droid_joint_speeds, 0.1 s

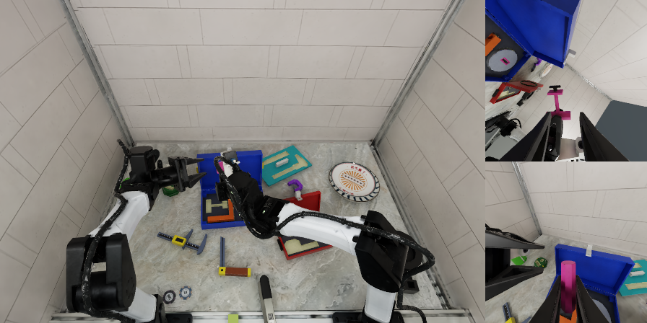R joints 57 109 82 10 32 12, 378 114 255, 88 40 -25, 40 -91 -5, 18. L joints 6 86 58 1 59 -100, 399 189 249, 51 -83 -24, 59 14 80, 41. Camera -122 66 886, 65 -1 -76, -1 -100 1

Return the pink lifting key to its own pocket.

[0.01, 0.02, -0.02, 0.12, 0.02, -0.01, 0.88, 0.00, 0.00, 0.00, 0.00, 0.00, 0.00, 0.54]
